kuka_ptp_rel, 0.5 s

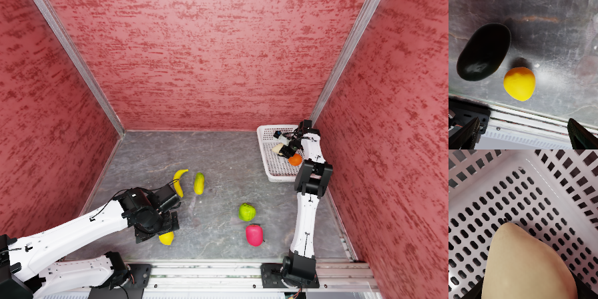R joints -16 157 147 -62 -23 -68, 582 -398 24, 38 29 -88, 80 -58 16, 61. L joints -47 72 52 -70 1 -67, 128 162 107, 0 -1 -100, 33 -95 1, 90. Camera -51 -62 800, 63 0 -77, 0 -100 1

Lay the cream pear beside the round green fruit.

R: PTP_REL {A1 -0.04, A2 -0.22, A3 -0.40, A4 0.24, A5 -0.01, A6 -0.04}
R: GRIP(56.7)
L: PTP_REL {A1 0.00, A2 0.00, A3 -0.08, A4 0.00, A5 0.00, A6 0.00}
L: GRIP(90.8)
